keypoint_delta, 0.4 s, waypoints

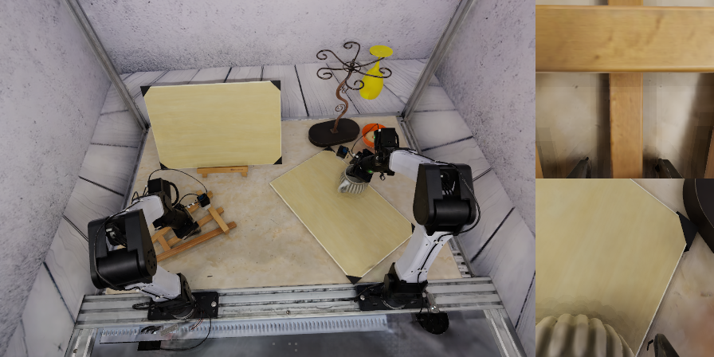R 287 832 593, -35 83 44, 44 -27 86, 39. L -273 876 393, 30 94 19, 61 -3 -79, 43. Camera 891, -2 83 55, 100 2 0

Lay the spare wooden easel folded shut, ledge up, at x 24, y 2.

R501462501498500500502496507 L500464500502500495497501502
